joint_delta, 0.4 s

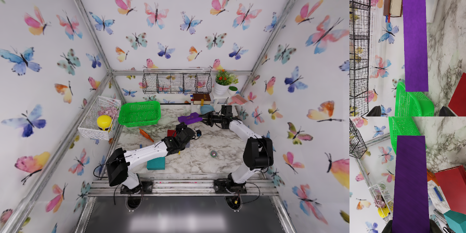R joints 4 97 71 -15 -58 73, 408 -138 226, 35 87 -34, -43 -17 -89, 30. L joints -60 88 68 -14 -46 52, 307 1 255, 91 -15 -38, -40 -14 -90, 59. Camera -124 59 888, 64 0 -77, 0 -100 0

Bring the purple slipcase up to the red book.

R506506510504480505470 L500500500500500500499
